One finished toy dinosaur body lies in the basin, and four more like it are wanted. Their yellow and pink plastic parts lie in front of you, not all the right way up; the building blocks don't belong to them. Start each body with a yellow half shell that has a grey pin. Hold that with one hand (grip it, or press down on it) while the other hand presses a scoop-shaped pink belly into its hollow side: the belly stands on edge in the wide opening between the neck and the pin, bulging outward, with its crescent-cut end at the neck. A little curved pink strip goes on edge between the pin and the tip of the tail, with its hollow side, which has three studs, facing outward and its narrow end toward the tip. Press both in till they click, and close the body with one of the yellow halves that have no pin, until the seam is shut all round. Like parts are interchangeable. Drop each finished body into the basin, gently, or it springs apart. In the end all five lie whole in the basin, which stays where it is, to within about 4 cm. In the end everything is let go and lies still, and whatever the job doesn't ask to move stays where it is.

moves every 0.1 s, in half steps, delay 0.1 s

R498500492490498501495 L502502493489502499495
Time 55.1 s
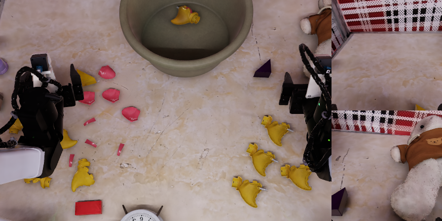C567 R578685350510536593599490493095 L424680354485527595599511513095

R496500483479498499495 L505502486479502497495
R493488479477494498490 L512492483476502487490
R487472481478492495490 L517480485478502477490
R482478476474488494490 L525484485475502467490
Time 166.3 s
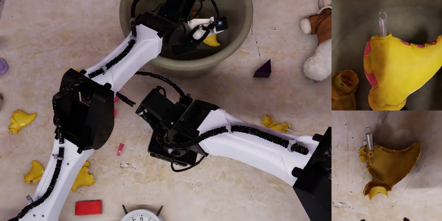C567 R492698307476597506594525476036 L510702392534582546517543411021

L500496498
hold
L500504498
hold
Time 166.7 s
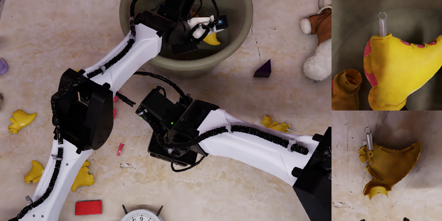C567 R492698307476597506594525476036 L510701391534582546517543411021

hold
hold
R489510505500502502500 L500502500498500500514
R479522507 L500502500498500500514
R477530508 L489478482491500504509
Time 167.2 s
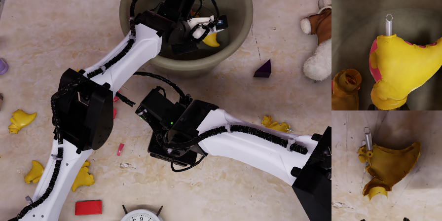C567 R492699307476597505594524476036 L510701391534582546517543411029

R480532509 L478454462484500510500
R482524511 L475410457486502510500
R484520510 L475370459491502506500
R487514507 L473344457
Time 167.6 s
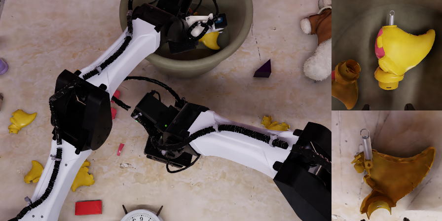C567 R490704308477597505594524475036 L508694388531585542516539409034

R489512507 L467342451499504502500
R495508503 L459352442499506502500
R497506503 L454360441500506502500
R499504502 L444394425494508508500
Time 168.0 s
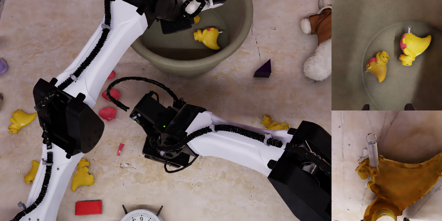C567 R489705308476597505594525476036 L504666384533582546517543411034

R499504502 L435422407484510512500
R500504500 L422444388476510518500
R500504500 L416456381470510520500
R500506500 L424474395470512520500
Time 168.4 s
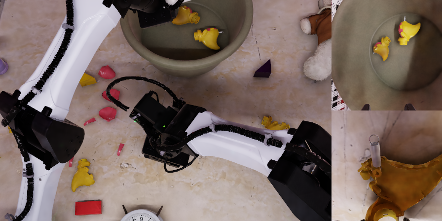C567 R488705309475597506594526475036 L494647372531584545514542411034

R502506500 L434486409470512520500
R503506497 L432492410470512520500
R503504497 L424494404470514520500
R504504499 L418522397466514521500
